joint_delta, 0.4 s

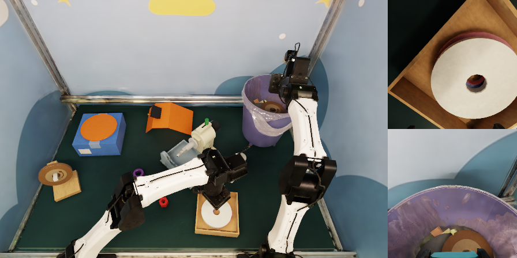R joints -8 114 123 -38 -1 0, 567 -387 342, 87 -13 -48, -14 -99 0, 35. L joints -65 136 132 -82 -1 -16, 197 -124 105, 5 -5 -100, -77 -64 0, 60. Camera -133 -43 882, 64 -2 -76, 0 -100 2

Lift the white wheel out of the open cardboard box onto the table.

R501494500494501501525 L507485372615502502501
